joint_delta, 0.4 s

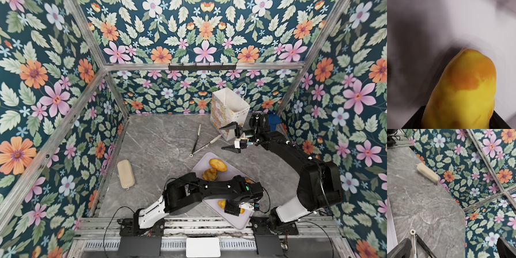R joints 12 91 65 -12 -76 -91, 322 -75 274, -1 99 -16, 60 13 79, 92. L joints -77 130 100 -60 0 27, 91 -117 24, 0 0 -100, -97 26 0, 65. Camera -115 62 881, 63 0 -77, -1 -100 -1

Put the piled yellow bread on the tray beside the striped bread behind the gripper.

R500500500500500500501 L516407515395501516509
